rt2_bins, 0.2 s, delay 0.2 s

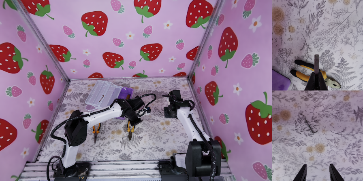R 289 -298 134, 36 1 -93, 1 -100 -1, 40. L 265 -88 90, 9 -29 -95, -94 -33 1, 6. Camera -121 -100 900, 63 2 -78, -2 -100 -3

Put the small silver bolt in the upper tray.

0 125 145 125 127 130 126 122 136 144 132 128 128 139 255
